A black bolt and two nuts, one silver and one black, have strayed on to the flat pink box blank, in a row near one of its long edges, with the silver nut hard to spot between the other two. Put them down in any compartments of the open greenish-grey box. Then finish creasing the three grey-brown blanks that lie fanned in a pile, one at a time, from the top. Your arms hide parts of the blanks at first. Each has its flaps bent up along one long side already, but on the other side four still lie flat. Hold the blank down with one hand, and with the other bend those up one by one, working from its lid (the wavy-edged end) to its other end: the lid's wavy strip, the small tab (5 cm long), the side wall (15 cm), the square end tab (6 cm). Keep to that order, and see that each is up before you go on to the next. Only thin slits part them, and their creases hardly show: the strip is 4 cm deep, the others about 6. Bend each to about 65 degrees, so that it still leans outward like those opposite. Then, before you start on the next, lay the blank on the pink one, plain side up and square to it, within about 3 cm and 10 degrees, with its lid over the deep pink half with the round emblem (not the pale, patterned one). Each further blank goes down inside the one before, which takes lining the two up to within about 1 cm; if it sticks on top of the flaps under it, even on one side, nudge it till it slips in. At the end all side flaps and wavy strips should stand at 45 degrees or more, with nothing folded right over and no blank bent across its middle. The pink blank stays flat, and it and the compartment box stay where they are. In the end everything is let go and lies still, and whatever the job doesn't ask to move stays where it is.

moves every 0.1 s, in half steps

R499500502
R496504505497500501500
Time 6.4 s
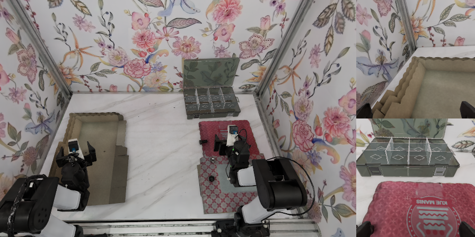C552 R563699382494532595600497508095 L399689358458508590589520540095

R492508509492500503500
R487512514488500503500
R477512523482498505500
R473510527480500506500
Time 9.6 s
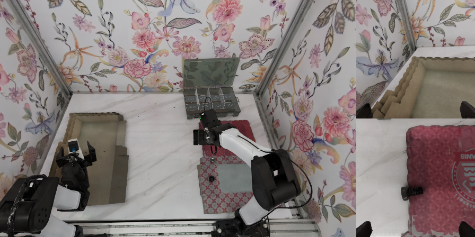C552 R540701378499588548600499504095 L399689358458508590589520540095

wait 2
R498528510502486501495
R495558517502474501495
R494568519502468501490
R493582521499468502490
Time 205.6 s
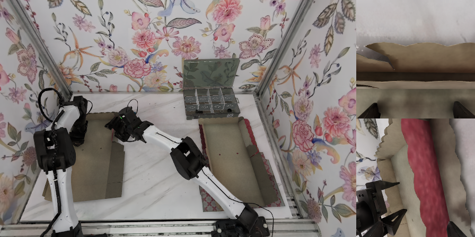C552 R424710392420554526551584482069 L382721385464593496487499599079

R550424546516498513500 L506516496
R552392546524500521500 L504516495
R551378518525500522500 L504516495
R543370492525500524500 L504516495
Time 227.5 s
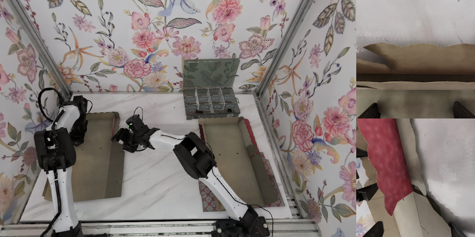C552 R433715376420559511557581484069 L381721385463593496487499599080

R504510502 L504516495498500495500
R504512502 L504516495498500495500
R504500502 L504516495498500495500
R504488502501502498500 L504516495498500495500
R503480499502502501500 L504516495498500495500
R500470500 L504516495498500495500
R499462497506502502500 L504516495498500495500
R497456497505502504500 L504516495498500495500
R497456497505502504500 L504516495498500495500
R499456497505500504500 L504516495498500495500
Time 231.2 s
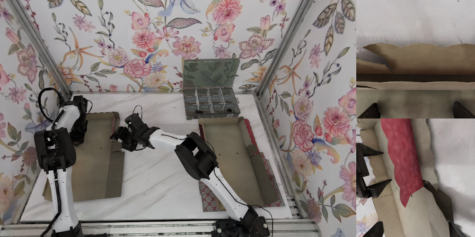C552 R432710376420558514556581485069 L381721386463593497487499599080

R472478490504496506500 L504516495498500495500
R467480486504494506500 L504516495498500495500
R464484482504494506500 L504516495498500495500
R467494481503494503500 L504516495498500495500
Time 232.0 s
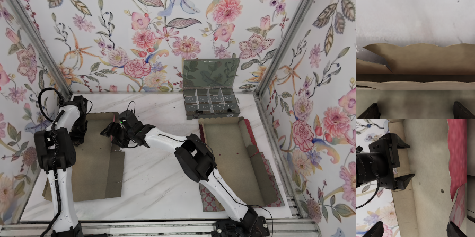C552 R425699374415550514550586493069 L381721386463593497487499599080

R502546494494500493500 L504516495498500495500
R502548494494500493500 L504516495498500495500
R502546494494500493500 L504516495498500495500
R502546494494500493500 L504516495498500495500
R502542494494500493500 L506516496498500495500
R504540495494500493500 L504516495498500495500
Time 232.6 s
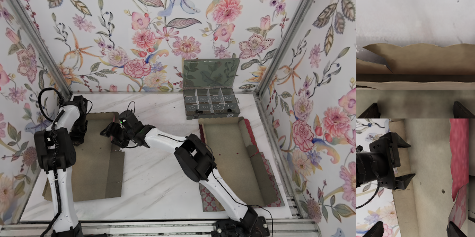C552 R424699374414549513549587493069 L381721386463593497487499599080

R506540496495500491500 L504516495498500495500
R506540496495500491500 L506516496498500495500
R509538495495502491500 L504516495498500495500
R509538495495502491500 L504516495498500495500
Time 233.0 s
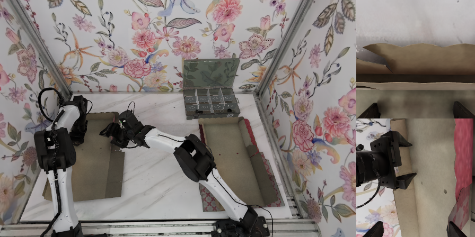C552 R424699374413548513548588493069 L381721386463593497487499599080

R511538496494502489500 L504516495498500495500
R511536496494502489500 L504516495498500495500
R511536496496502489500 L504516495498500495500
R511536496496502489500 L504516495498500495500
R511536496496502489500 L504516495498500495500
R511536496496502489500 L504516495498500495500
R511536496494502489500 L504516495498500495500
R511536496496502489500 L504516495498500495500
R511536496496502489500 L504516495498500495500
R508528497495502491500 L504516495498500495500
R505518498497502492500 L504516495498500495500
R503510499498502495500 L504516495498500495500
R502502501 L504516495498500495500
R506502501 L504516495498500495500
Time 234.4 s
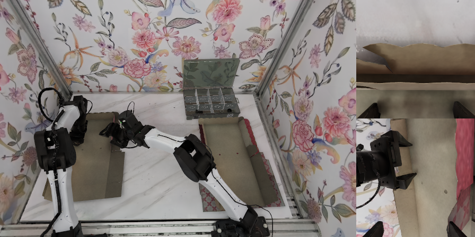C552 R423699374413548513548588493069 L381721386463593497487499599080

R513500501 L504516495498500495500
R516498503 L504516495498500495500
R521496502498504495500 L504516495498500495500
R521496502498504495500 L504516495498500495500
R521498502498504495500 L504516495498500495500
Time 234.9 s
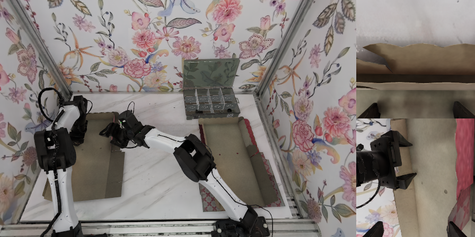C552 R423699374413548513548588494069 L381721386463593497487499599080

R519496502498504495500 L506516496498500495500
R519498502498504495500 L504516495498500495500
R519498502498504495500 L504516495498500495500
R519498502496504494500 L504516495498500495500
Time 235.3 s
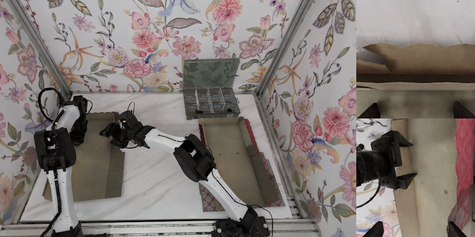C552 R423699374413548513547588494069 L381721386463593497487499599080

R519498502497504492500 L504516495498500495500
R519498502497504492500 L504516495498500495500
R519496502497504492500 L504516495498500495500
R518496503498504495500 L504516495498500495500
R518494503498504495500 L504516495498500495500
R516494503498502495500 L504516495498500495500
R512494498 L504516495498500495500
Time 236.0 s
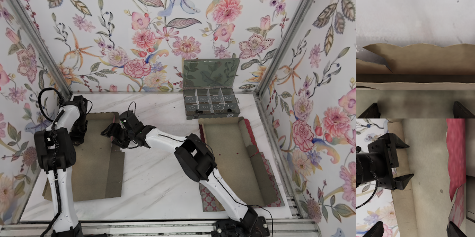C552 R426700374415551514550586492069 L381721386463593497487499599080

R505492498 L504516495498500495500
R499488497 L504516495498500495500
R493484497505498504500 L506516496498500495500
R489482495504498506500 L504516495498500495500
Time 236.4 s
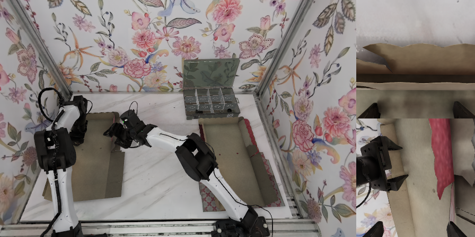C552 R427701375416553514552585489069 L381721386463593497487499599080

R489480495506498507500 L504516495498500495500
R495482496504498506500 L504516495498500495500
R502484496 L504516495498500495500
R506484496503500503500 L504516495498500495500
R510482498 L504516495498500495500
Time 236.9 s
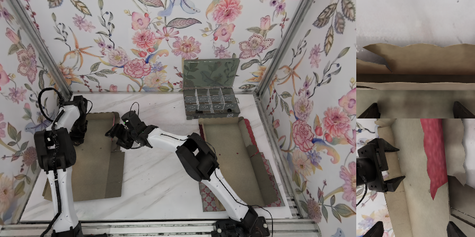C552 R430703375418555515554584489069 L381721386463593497487499599080

R510478498500498504500 L504516495498500495500
R509470495499498506500 L505516493496500494500
R504458495500496509500 L506516496498500495500
R502444496502496512500 L505516493498500495500
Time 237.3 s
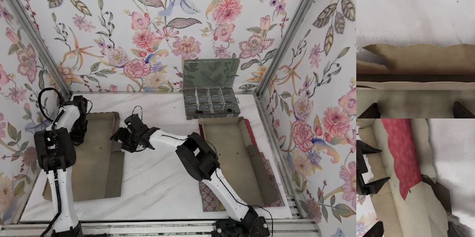C552 R434710373422561514559579485069 L381721386463593497488499599080

R494426504506496516500 L505516493498500495500
R495414511509498519500 L505516493498500495500
R497408516509500519500 L505516493496500494500
R497408518511500520500 L507516494498500495500
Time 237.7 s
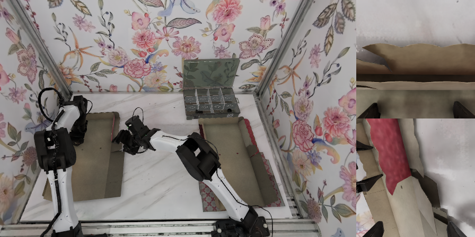C552 R436712371423563512561578483069 L381721386463593497488499599080

R491408520511500520500 L505516493498500495500
R487412520511500520500 L507516494496500494500
R487414520511500520500 L507516494496500494500
R486414522511500520500 L505516493498500495500
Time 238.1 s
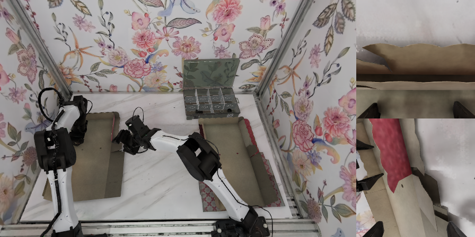C552 R436711371423563512561578483069 L381721386463593497488499599080

R486414522513500521500 L505516493498500495500
R485420520511500520500 L505516493498500495500
R488434519510500517500 L505516493496500494500
R490460518506500511500 L507516494498500495500
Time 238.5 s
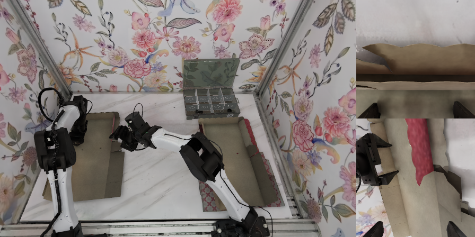C552 R434702372419557513556582487069 L381721386463593497488499599080

R494484513504502506500 L505516493498500495500
R497496507 L505516493496500494500
R499506502 L505516493496500494500
R500510500 L505516493498500495500
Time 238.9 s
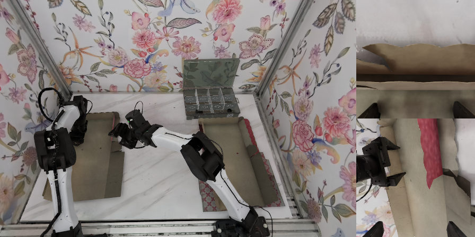C552 R434699373417554515553584488069 L381721386463593497488499599080

R500510500 L507516494496500494500
R500510500 L505516493496500494500
R500510500 L505516493496500494500
R500510500 L505516493498500495500
R500510500 L507516494498500495500
R500508500 L505516493498500495500
R500508500 L505516493496500494500
R515514500495502496500 L505516493496500494500
R530518500494502493500 L505516493498500495500
R535534500493504491500 L507516494498500495500
R539548500490504489500 L507516494496500494500
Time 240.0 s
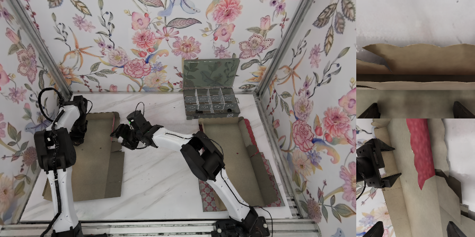C552 R436703374419557514555582486069 L381721386463593497487499599080

R529546498491502490500 L505516493496500494500
R519542497492500492500 L505516493496500494500
R512542492492500492500 L507516494498500495500
R510552491493500491500 L505516493498500495500
R509558493491500490500 L505516493496500494500
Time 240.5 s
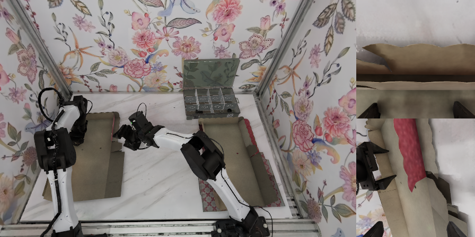C552 R438705374420558514556581484069 L381721386463593497487499599080

R508562492491500490500 L507516494496500494500
R506564492491500490500 L505516493498500495500
R502556494493498491500 L505516493498500495500
R497546497494498493500 L507516494498500495500
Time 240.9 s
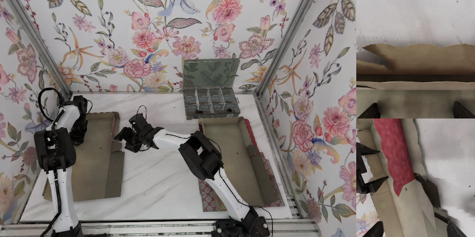C552 R438710374421560513558580482069 L381721386463593497487499599080

R493542497496498494500 L507516494496500494500
R495534496496498494500 L507516494496500494500
R501532494496498494500 L507516494498500495500
R504528495496500494500 L507516494498500495500
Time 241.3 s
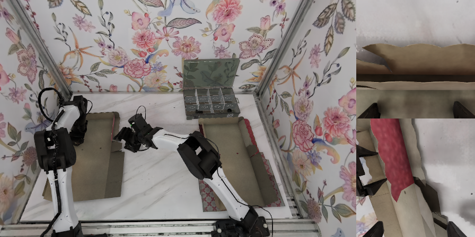C552 R437711375421560513558580483069 L381721386463593497487499599080

R505528493496500494500 L505516493496500494500
R505530493496500494500 L505516493496500494500
R505528493496498494500 L507516494498500495500
R505528493495498496500 L505516493496500494500
R505524493 L505516493496500494500
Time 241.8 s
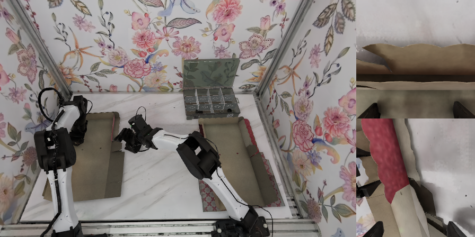C552 R437713375422561513559579482069 L381721386463593497487499599080

R504514495 L505516493496500494500
R502504496 L507516494498500495500
R502502496 L507516494498500495500
R502502496 L507516494496500494500
L505516493496500494500
R493496501502500501500 L505516493498500495500
R483492504503498503500 L507516494498500495500
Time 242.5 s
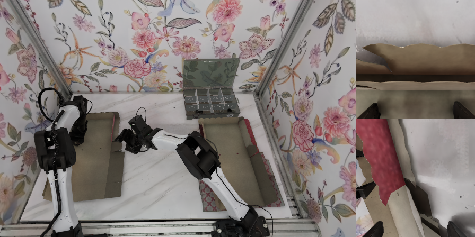C552 R437714374422562512559578481069 L381721386463593497487499599080

R476488505505498504500 L507516494496500494500
R469482506506498507500 L505516493496500494500
R467480501506496507500 L507516494498500495500
R464478497508496508500 L507516494496500494500
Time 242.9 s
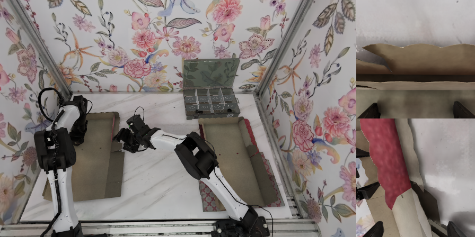C552 R434714375421560513558580483069 L381721386463593497487499599080

R463478495506494507500 L507516494496500494500
R464478493506494507500 L505516493496500494500
R465476496506496507500 L507516494498500495500
R467474495508496508500 L507516494498500495500
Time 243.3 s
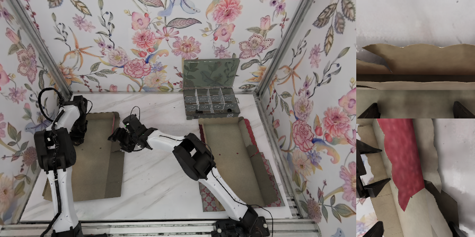C552 R429711375419558512556581486069 L381721386463593497487499599080

R470470494507496509500 L505516493496500494500
R472468494507496509500 L505516493496500494500
R471462496507496509500 L507516494498500495500
R470458498509496510500 L507516494498500495500
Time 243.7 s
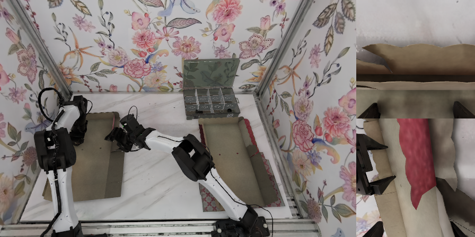C552 R427709374418556512555583488069 L381721386463593497487499599080

R477464499507498509500 L507516494496500494500
R484476497506498507500 L505516493496500494500
R487482499505498504500 L507516494496500494500
R489482500505498504500 L505516493496500494500
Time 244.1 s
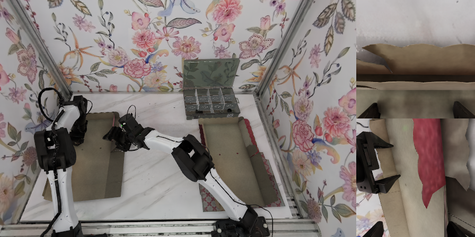C552 R425707373417555512554584489069 L381721386463593497487499599080

R489482500504498506500 L507516494498500495500
R489482500505498504500 L507516494498500495500
R489484500505498504500 L505516493496500494500
R491486500 L505516493496500494500
R494492499 L505516493496500494500
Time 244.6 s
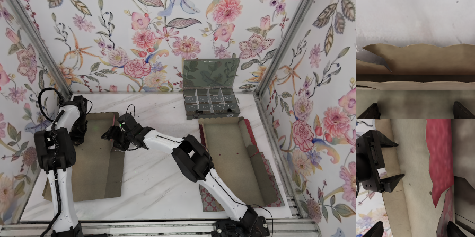C552 R424705373416553512553585491069 L381721386463593497487499599080

L507516494496500494500
L507516494496500494500
L505516493498500495500
L507516494498500495500
R508470491509496515500 L507516494496500494500
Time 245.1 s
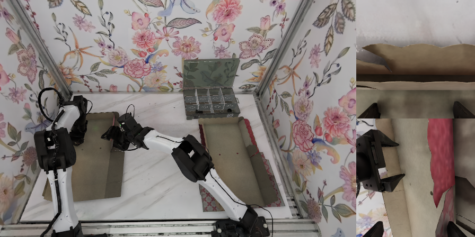C552 R424705373416552512552585492069 L381721386463593497487499599080

R515440480517490527500 L507516494496500494500
R539444465514490523500 L507516494498500495500
R554426460511492520500 L505516493498500495500
R559410460512492518500 L507516494496500494500
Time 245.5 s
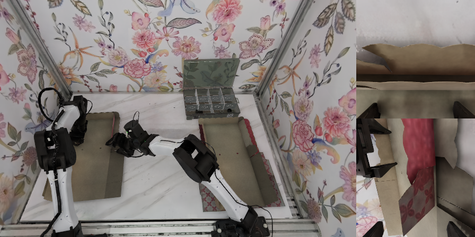C552 R430708366414550509549587495069 L381721386463593497487499599080

R561410461511494516500 L505516493496500494500
R567430466508496512500 L507516494498500495500
R575454467504500506500 L507516494498500495500
R575484472502506496500 L505516493496500494500
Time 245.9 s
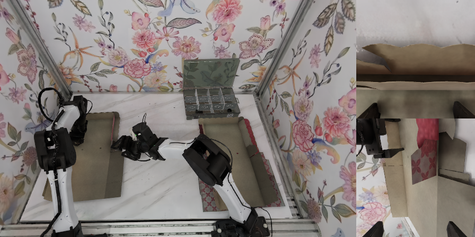C552 R440703359412547507547588497069 L381721386463593497487499599080

R568502473500512489500 L505516493496500494500
R548516471500514485500 L505516493496500494500
R532530466502516481500 L507516494498500495500
R516530459501512483500 L507516494498500495500
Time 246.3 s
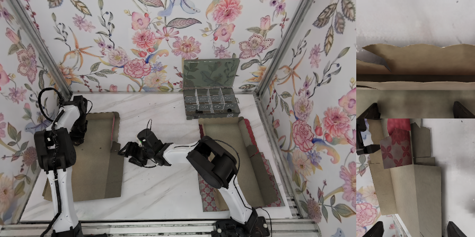C552 R446709354417554509554584495069 L381721386463593497487499599080

R510526452499506487500 L507516494496500494500
R510514463500506491500 L507516494496500494500
R511514474496506494500 L507516494498500495500
R512512483495506496500 L507516494496500494500
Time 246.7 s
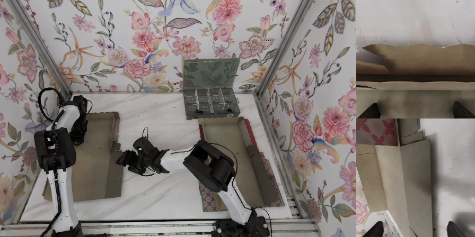C552 R445713347419558508558581496069 L381721386463593497487499599080

R510512487495504496500 L505516493496500494500
R511514490495504496500 L507516494496500494500
R508516491493504495500 L507516494498500495500
R504518491493504495500 L507516494498500495500
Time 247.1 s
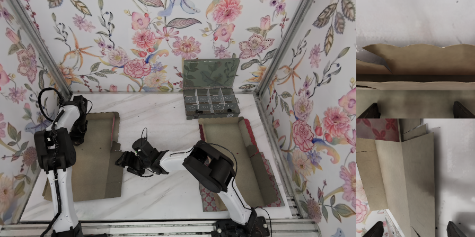C552 R444713345419558507558581496069 L381721386463593497487499599080

R500520489494504493500 L507516494498500495500
R496518489494504493500 L505516493496500494500
R496508494495504496500 L505516493496500494500
R498502499496502498500 L507516494496500494500
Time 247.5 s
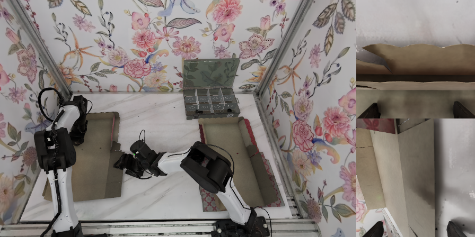C552 R443715343419559506558581496069 L381721386463593497487499599080

R506502502 L507516494496500494500
R507504503497504497500 L507516494498500495500
R509506504497506497500 L507516494498500495500
R509506504497504497500 L507516494496500494500
R509506504497504497500 L507516494496500494500
R509506504497504497500 L507516494498500495500
R507506503497504497500 L507516494498500495500
R508506501497504497500 L507516494496500494500
R506506501 L507516494496500494500
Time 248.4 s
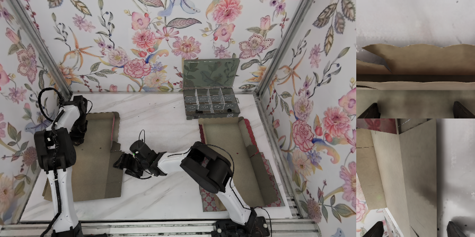C552 R442714343419558506558581496069 L381721386463593497487499599080

R506506501 L507516494498500495500
R505504498 L507516494498500495500
R504502500 L507516494496500494500
R504502500 L507516494496500494500
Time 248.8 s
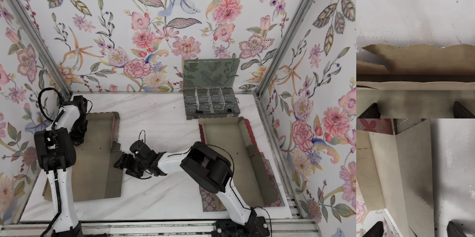C552 R443715343420559506559580494069 L381721386463593497487499599080

L505516493498500495500
L505516493498500495500
L507516494496500494500
R497502501 L503516497496500494500
R497504503 L503516499496500494500
R491504505 L503516499498500495500
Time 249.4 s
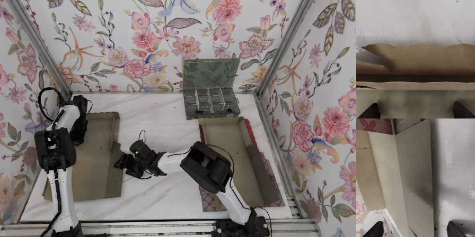C552 R443715343420560506559580494069 L381721386463593496487499599080

R486504507 L503516499499500493500
R481504509 L503516499499500493500
R477504512501500503500 L503516499499500493500
R477504512 L503516499
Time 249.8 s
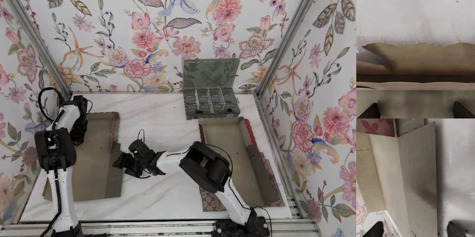C552 R442715344420559506559580494069 L381721386463593496487499599080

R477504512 L503516499499500493500
R483496510503500503500 L503516499499500493500
R488488508 L503516499
R489482504502500505500 L503516499
